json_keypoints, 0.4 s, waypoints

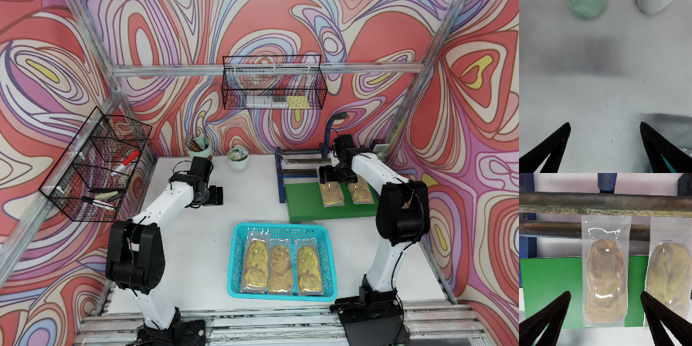R 438 -316 121, 39 -4 -92, -11 -99 0, 92. L 406 187 127, 42 -2 -91, -6 -100 0, 92. Camera -142 52 880, 65 -8 -75, -13 -99 -1
{"right": {"points": [391.4, -310.9, 231.6, 444.2, -260.4, 121.2, 432.3, -371.4, 121.2]}, "left": {"points": [355.7, 190.0, 235.6, 402.6, 131.2, 126.6, 408.9, 243.1, 126.6]}}

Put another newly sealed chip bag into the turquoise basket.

{"right": {"points": [391.5, -312.4, 182.3, 442.0, -262.1, 70.6, 429.8, -373.7, 71.3]}, "left": {"points": [355.7, 189.8, 235.6, 402.6, 130.9, 126.7, 409.0, 242.9, 126.6]}}
